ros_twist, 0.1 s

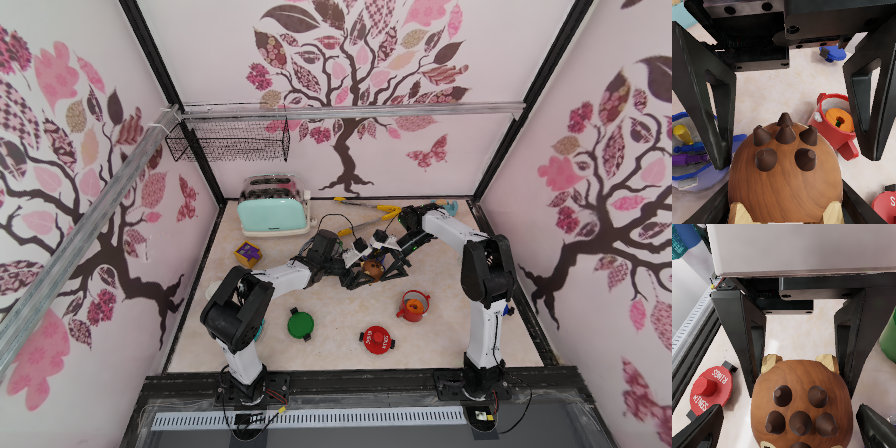R 304 -65 143, -35 77 -54, 93 25 -26, 94. L 299 -29 126, 10 -89 -45, -96 -20 18, 64. Camera -139 68 879, 65 0 -76, -2 -100 -1

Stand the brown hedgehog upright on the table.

right_twist: {linear: {x: -0.003, y: -0.004, z: 0.003}, angular: {x: 0.00, y: 0.00, z: 0.00}}
right_gripper: {position: 0.094}
left_twist: {linear: {x: 0.000, y: 0.000, z: 0.000}, angular: {x: 0.00, y: 0.00, z: 0.00}}
left_gripper: {position: 0.023}
